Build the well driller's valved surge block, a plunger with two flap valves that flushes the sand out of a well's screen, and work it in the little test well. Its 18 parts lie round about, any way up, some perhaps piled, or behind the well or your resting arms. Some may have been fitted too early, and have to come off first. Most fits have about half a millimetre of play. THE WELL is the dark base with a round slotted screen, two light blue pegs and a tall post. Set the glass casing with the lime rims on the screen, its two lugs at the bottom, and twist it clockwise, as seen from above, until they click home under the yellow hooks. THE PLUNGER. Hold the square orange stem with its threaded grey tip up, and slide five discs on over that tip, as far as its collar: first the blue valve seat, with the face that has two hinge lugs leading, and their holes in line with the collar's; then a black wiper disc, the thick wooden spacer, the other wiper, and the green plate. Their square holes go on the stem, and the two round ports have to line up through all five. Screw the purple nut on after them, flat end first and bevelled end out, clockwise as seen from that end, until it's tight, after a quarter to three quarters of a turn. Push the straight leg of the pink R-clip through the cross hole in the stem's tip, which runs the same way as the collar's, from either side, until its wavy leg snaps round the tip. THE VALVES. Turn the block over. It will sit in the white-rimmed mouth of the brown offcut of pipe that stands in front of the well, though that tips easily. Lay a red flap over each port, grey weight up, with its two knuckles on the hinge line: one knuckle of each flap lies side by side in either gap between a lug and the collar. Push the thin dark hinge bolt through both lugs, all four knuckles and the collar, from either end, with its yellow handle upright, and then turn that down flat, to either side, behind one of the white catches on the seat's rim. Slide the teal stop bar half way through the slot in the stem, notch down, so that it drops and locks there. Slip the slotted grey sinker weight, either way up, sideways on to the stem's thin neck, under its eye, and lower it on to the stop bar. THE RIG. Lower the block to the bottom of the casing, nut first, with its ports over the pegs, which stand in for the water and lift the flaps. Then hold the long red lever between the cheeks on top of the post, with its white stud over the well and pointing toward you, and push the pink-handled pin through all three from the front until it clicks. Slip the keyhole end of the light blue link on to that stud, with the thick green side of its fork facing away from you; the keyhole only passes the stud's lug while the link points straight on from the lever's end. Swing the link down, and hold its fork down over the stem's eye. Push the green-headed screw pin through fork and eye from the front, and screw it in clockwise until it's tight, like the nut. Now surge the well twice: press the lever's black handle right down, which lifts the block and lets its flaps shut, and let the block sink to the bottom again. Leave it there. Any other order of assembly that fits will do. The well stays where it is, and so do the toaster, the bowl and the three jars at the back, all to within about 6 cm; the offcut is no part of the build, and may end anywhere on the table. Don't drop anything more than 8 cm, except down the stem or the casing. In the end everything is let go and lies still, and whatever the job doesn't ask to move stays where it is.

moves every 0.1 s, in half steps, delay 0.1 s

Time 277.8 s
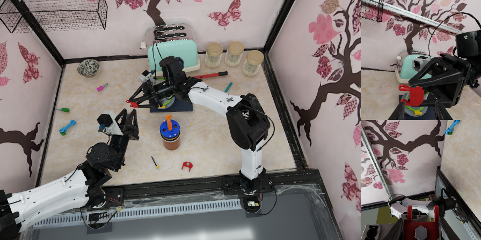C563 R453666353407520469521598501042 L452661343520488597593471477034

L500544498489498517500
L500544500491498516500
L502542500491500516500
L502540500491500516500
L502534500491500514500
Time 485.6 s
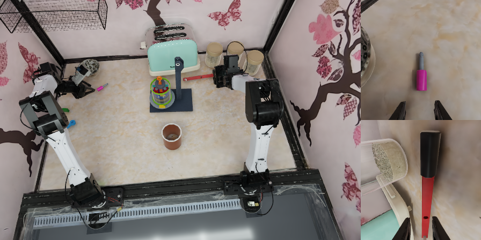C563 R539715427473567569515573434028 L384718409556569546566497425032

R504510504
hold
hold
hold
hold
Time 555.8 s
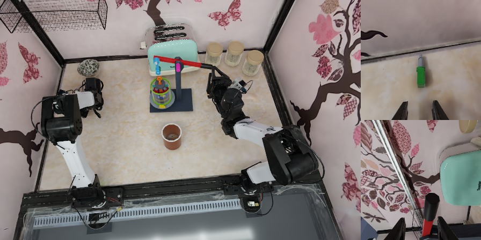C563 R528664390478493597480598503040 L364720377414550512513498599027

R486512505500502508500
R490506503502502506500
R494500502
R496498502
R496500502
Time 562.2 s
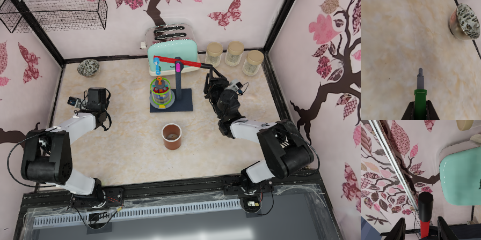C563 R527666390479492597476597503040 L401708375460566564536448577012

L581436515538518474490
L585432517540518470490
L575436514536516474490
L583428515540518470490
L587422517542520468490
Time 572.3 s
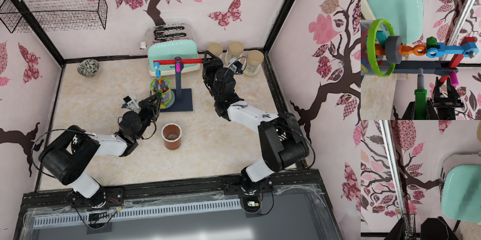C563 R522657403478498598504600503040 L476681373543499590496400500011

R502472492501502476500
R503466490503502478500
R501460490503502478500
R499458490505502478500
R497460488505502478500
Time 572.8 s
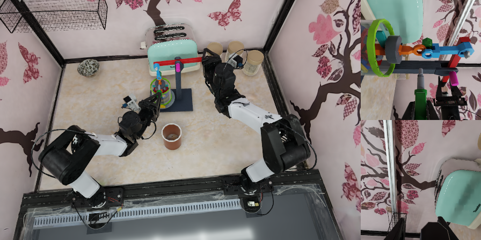C563 R522654404478502598520598503040 L476681373543499590496400500011

R499468488505502484500
R501476488503502490500
R505480488
R505480488
R505478488
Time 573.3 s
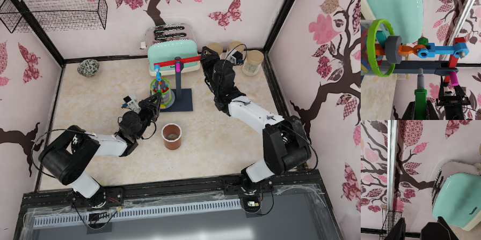C563 R521653404478503597527596503040 L476681373543499590496400500011

R505476488506502502500
R505476490506502502500
R502486494
R502496498
hold
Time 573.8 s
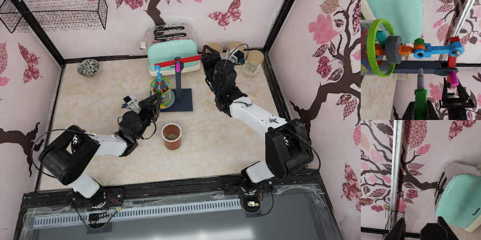C563 R521650403479501598527596505040 L476681373543499590496400500011

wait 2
R500502502 L500500506500502500490
R500502506 L499500512498504500490
R500502506 L499498512
R500502506 L495494518
R500502506 L497498518496504500490
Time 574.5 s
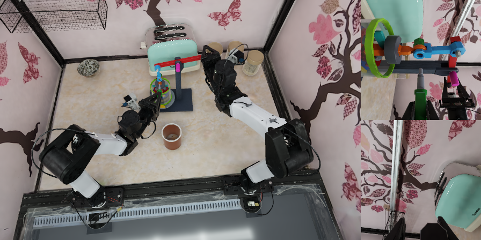C563 R521650403479501598527596504040 L476681374544498590496400500011

R500500506 L497502516
R500500506 L497506516494502502490
R498502504 L497510516494500502490
R498502504 L497510514
R498504504 L495510510
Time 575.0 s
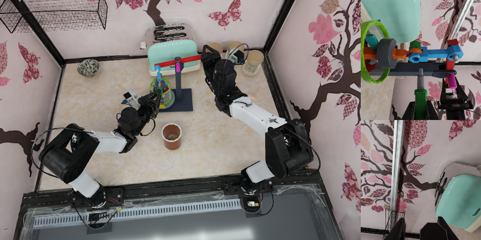C563 R521649403479501598526596505040 L476680376545498589496400500011

L496508508
L496508506
L496508506
L496508506
L496506506
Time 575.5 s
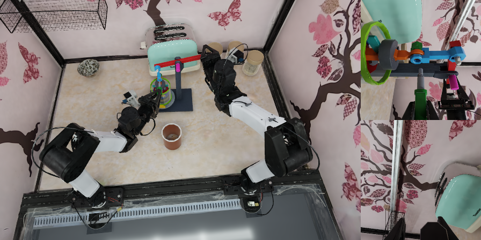C563 R521650403479501598526596505040 L476681376545499589497400500011

L498504504
hold
hold
hold
hold
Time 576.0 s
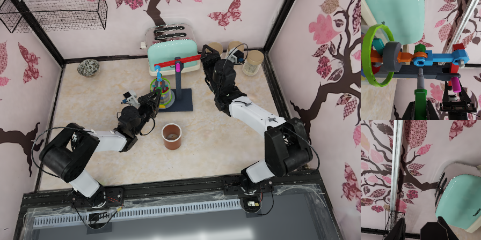C563 R521650403479501598526596505040 L475681377545500589497400502011

hold
L502498504
L502498508
L501500512
L499502514
L499502514
L499502512
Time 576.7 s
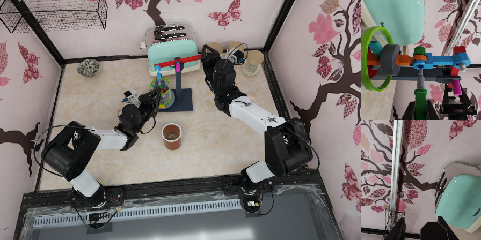C563 R521650403479501598526596505040 L476681379545500589496400502011

L499500512
L499500512
L500500508
L500502504
hold
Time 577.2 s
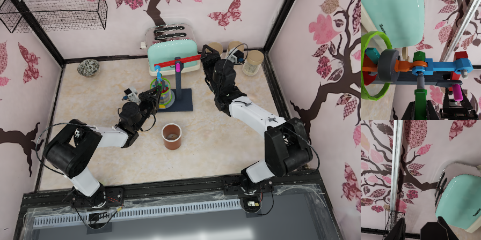C563 R521650403479501598526596505040 L476681381545500589496400502011

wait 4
L498500502
L498500504
L498500506
L498500508
L500498508
L500498508
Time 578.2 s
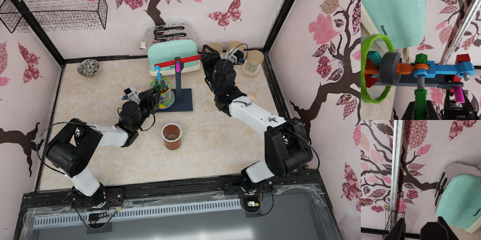C563 R521650403479501598526596505040 L475682382545500589497400502011

L500498508
L500498508
L502500504
hold
hold
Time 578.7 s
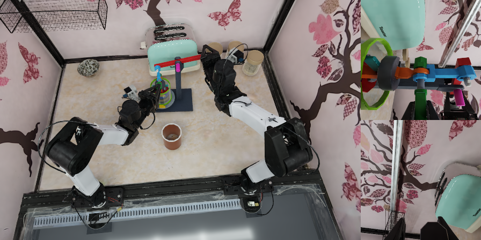C563 R521650403479501598526596505040 L475682383545500589496400502011

hold
L500498504
L500498506
L499498510
L499498512
L499498512
L499498512
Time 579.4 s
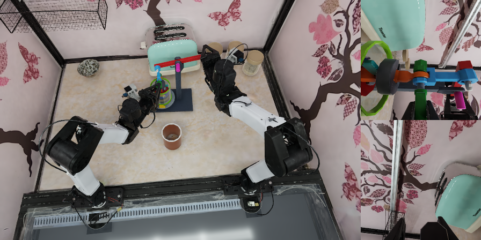C563 R521650403479501598526596505040 L475682385545500589496400502011

L500498506
hold
hold
hold
L500498502502500500516
L500498502502500500516
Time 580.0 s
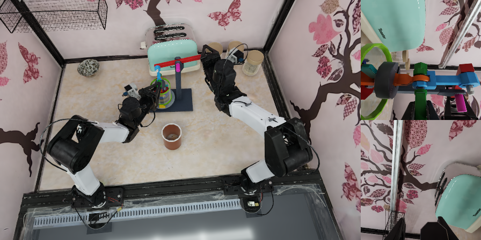C563 R521650403479501598526596505040 L475682386545500589497400502012

L500498502502500500514
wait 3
L492498502500488500500
L484498503500476500500
L478500505500464500500
L476500505498458500500
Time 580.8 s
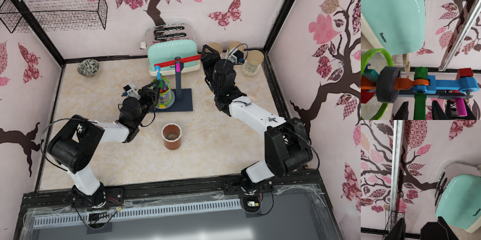C563 R521650403479501598526596505040 L474682387540500591496400502026

L478500501498450500500
L478502499496446502500
L480510495494442502500
L476518493492440504500
L480516493492450504500
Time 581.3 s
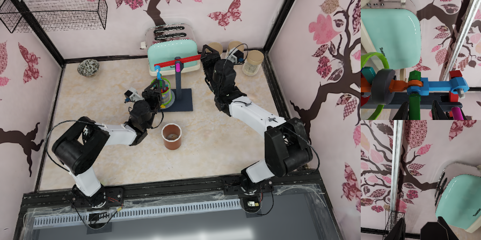C563 R521650403479501598526596505040 L474680386516499599496400499026

L484514493492462504500
L490512493494472502500
L498514494494478502500
L502514494494482502500
L502512494494486502500
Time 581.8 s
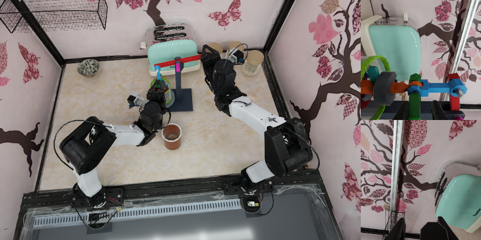C563 R521650403479501598526596505040 L474680386498499600496400499026

L498512494496490502500
L498512494496494502500
L498512494496496502500
L500510494
L500510494
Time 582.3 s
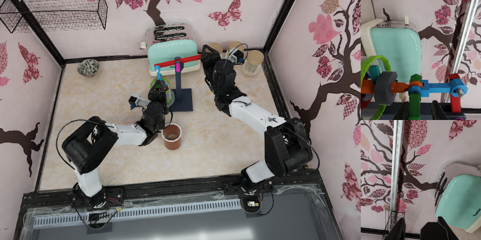C563 R521650403479501598526596505040 L474680386494500600496400499026

L500510496
L500510496
L498508498
L498506500
L500504500
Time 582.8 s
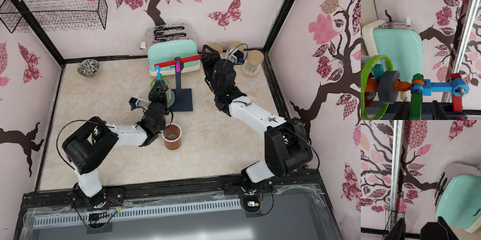C563 R521650403479501598526596505040 L474681385493501600496400501026

hold
hold
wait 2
L500500502500500492500
L502500506503498484500
L502500508503498476500
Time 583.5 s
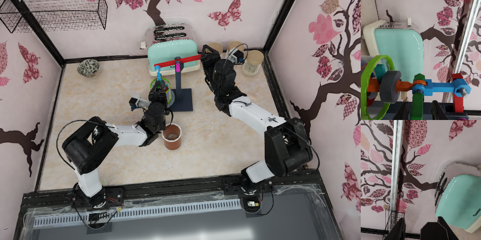C563 R521650403479501598526596505040 L474682385493501600494400501026

L503498512504498470500
L504492508505498476500
L502486506505498482500
L500488504505498488500
L500488502504498492500
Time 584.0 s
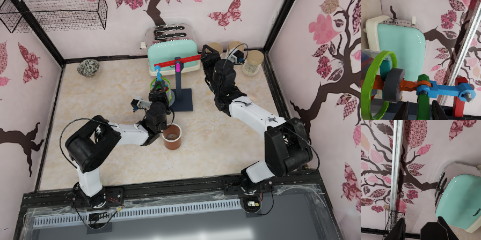C563 R521650403479501598526596505040 L475683386492502600484401501026

L502488502504500494500
L502488502504500496500
L500490502504500496474
L502492502504500496474
L502496500502500498489
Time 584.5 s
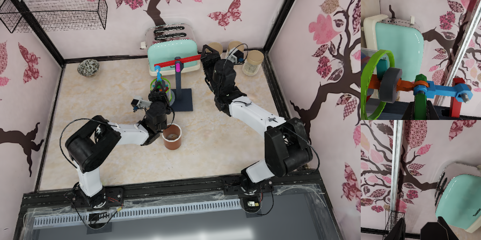C563 R521650403479501598526596505040 L475682386492501600482402500011

L500498500502500498489
L500496500500500500489
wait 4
L500498502
L500498506
L500498506499500516490
L500498506498500532490
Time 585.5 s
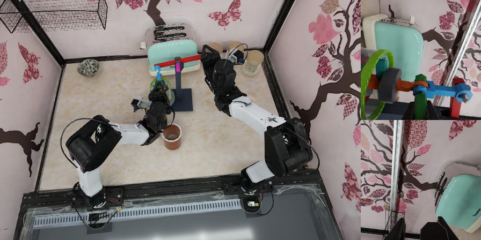C563 R521650403479501598526596505040 L475682387492501600482402499011

L500498504499500546490
L500498504499500554490
L500498506499500558490
L498498506499500558490
L498498506499500560490
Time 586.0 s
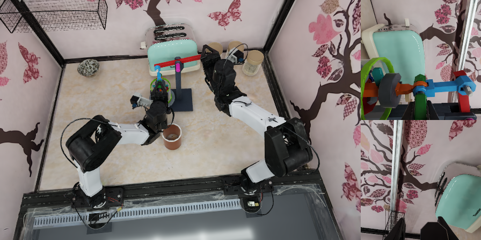C563 R521650403479501598526596505040 L475682387492500600508400501011

L498498506499500560490
L498498506499500560490
L498498506499500560490
L498498506498500562490
L498498506498500562490
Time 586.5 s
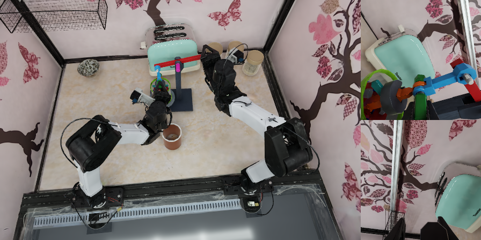C563 R521650403479501598526596505040 L474682387492499600541409503011

L498498506498500562490
L498498506499500560490
L498498506499500560490
L498498506499500560490
L500496506498500562490
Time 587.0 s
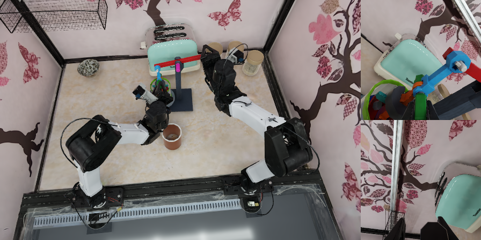C563 R521650403479501598526596505040 L474681387493499600572431504011

L498498506498500562490
L498498506498500562490
L500496506499500560490
L500496506499500560490
L498498506499500560490
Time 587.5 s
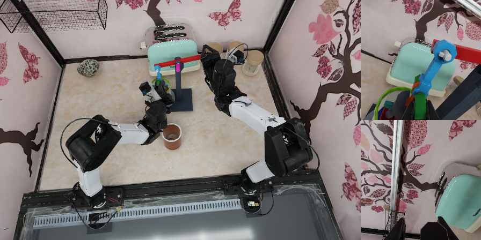C563 R521650403479501598526596505040 L473681387494499600591460505011

L498498506499500560490
L498498506498500562490
L498498506498500562490
L500498506497500560490
L500498506497500560490
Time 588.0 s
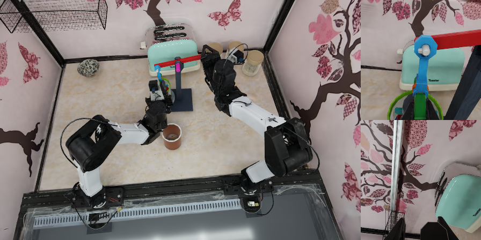C563 R521650403479501598526596505040 L473680387495499600600494505011

L500498506499500560490
L498498506499500560490
L498498506499500560490
L498498506499500544490
L498498506500500528490
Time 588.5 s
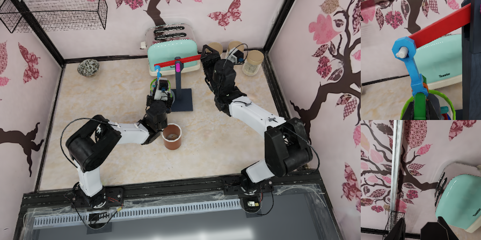C563 R521650403479501598526596505040 L474680387496499600597524504011

L498498506501500514490
L498498506502500508490
L498498506
L500498504
L498498504
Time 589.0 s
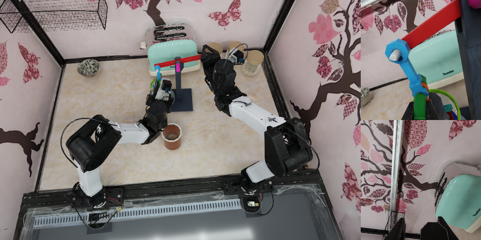C563 R521650403479501598526596505040 L474680387496499600594534504011

hold
hold
hold
hold
hold
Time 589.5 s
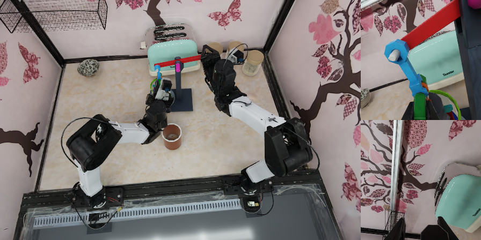C563 R521650403479501598526596505040 L474680388497499600594534504012

L500498500498500532490
L500498500496500566490
L500498500495500594490
L500498500494498608490
L500498498493498616490
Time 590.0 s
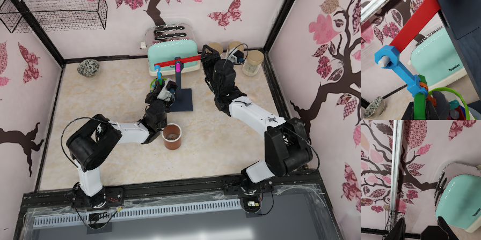C563 R521650403479501598526596505040 L474679388497499600581559503012

L500498498493498620490
L500500498495498588490
L500500498497500554490
L500500498498500528490
L502500498499500514490
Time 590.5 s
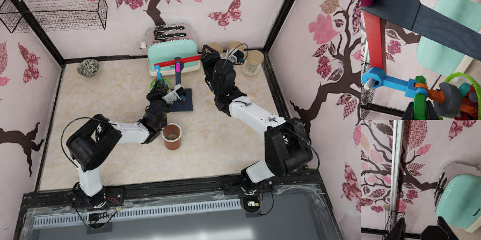C563 R521650403479501598526596505040 L474679388498501600539592500012

L500500498500500508490
hold
hold
hold
hold
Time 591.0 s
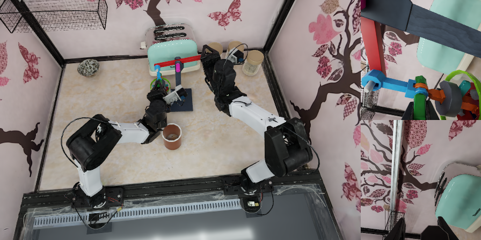C563 R521650403479501598526596505040 L474679388498501600534594500012

L500500498498500528490
L500500498497500556490
L502500498495498582490
L502500498495498594490
L502500498494498600490
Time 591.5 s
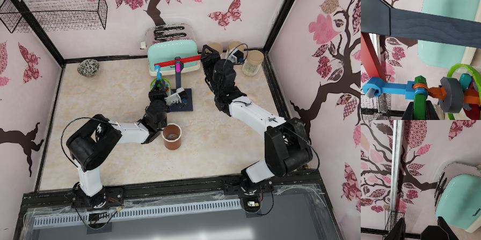C563 R521650403479501598526596505040 L475679388498502600510599498012

L502500498494500604490
L502500498496500576490
L502500498497500548490
L502500498499500524490
L502500498499500512490
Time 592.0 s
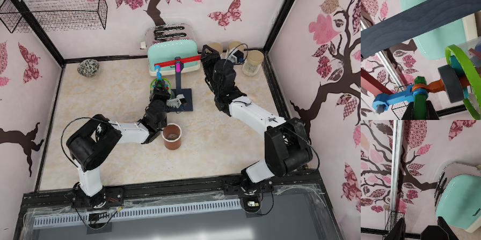C563 R521650403479501598526596505040 L475679388497503600464593496011

L502500498500500506490
hold
hold
hold
L502500498500500500533
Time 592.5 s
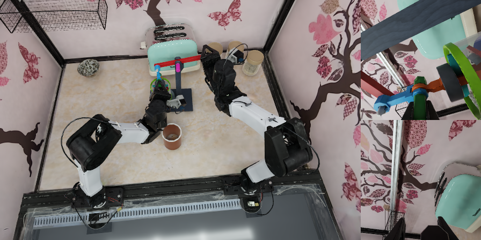C563 R521650403479501598526596505040 L475679388497503600460591496011

L502500498500500500533
L502500498500500500525
hold
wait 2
L500502500500500468500
L500502500502500434500
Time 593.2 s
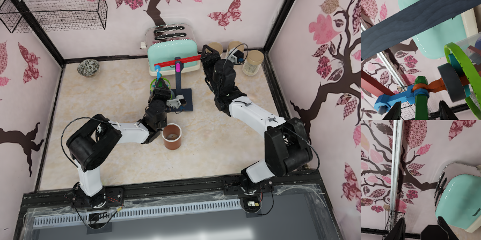C563 R521650403479501598526596505040 L475679388497503600462592496043

L500502502503502406500
L500502500504502392500
L500502500505502386500
L502502500505502382500
L500502500505502380500
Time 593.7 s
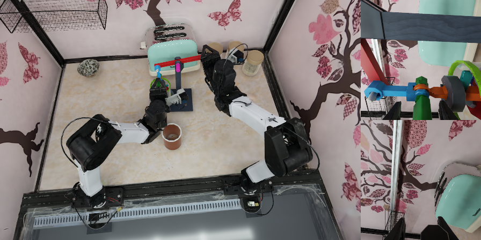C563 R521650403479501598526596505040 L475679388498501600513599499043

L500502500505502378500
L500500500505502378500
L500502498505502378500
L500502498505502378500
L500502500505502378500
